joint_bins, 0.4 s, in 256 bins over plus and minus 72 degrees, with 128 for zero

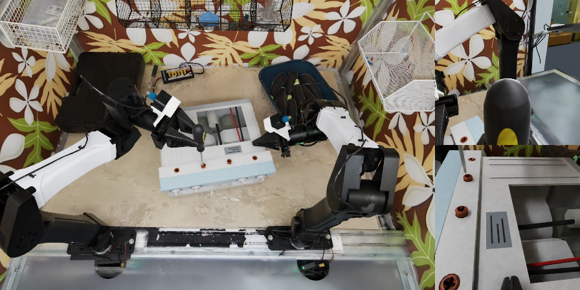R joints -5 90 61 -74 -67 -106, 245 -171 180, -2 93 -37, 100 3 3, 0. L joints -32 79 55 30 84 -5, 175 -4 334, -44 -90 0, -90 44 0, 27. Camera -113 -36 834, 48 -2 -88, -2 -100 1

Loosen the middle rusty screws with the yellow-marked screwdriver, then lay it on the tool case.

128 128 128 128 128 128 0 128 130 126 135 130 125 0
